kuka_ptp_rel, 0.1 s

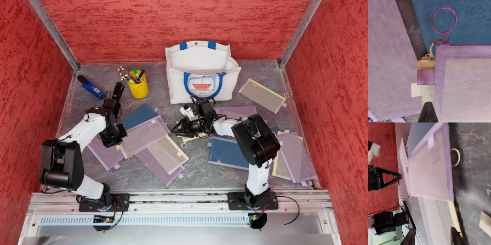R joints 30 109 53 7 -54 43, 293 12 62, -5 88 -47, 11 -46 -88, 38. L joints -8 89 55 -55 0 -36, 251 268 49, 0 0 -100, 47 -88 0, 0. Camera -142 -30 982, 47 0 -88, -1 -100 -1

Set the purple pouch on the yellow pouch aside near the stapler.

R: PTP_REL {A1 -0.09, A2 0.49, A3 -0.28, A4 1.85, A5 0.20, A6 1.88}
R: GRIP(39.5)
L: PTP_REL {A1 -0.02, A2 -0.06, A3 -0.02, A4 -0.30, A5 -0.16, A6 0.28}
